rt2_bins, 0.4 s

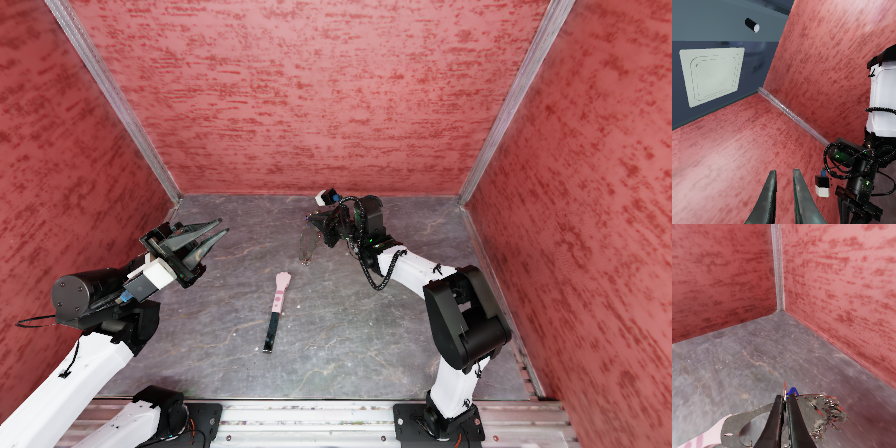R 442 -3 218, 51 83 -21, 85 -53 -3, 2. L 216 123 456, 31 -86 41, -42 -51 -75, 12. Camera -53 -61 798, 64 -1 -77, 0 -100 1

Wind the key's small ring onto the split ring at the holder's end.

0 113 104 107 98 146 128 255 128 128 128 128 128 128 223
